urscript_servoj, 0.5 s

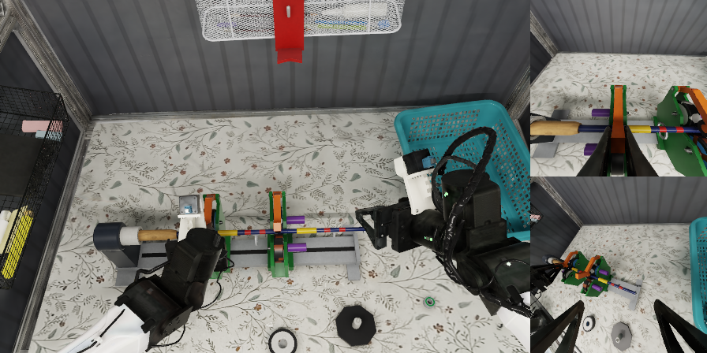R joints 14 66 60 -32 -18 10, 322 -158 263, 63 50 -59, 39 -86 -32, 91. L joints -38 71 42 -10 -32 -23, 329 166 178, 84 2 -54, 3 -100 0, 16. Camera -16 -7 924, 53 7 -85, 2 -100 -7
servoj([0.2473, 1.1578, 1.0554, -0.5570, -0.3116, 0.1675]) # right
rq_move(0) # right
servoj([-0.6546, 1.2449, 0.7319, -0.1827, -0.5628, -0.4092]) # left
rq_move(211) # left

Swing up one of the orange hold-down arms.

servoj([-0.6488, 1.2451, 0.7441, -0.1938, -0.5572, -0.4057]) # left
rq_move(233) # left
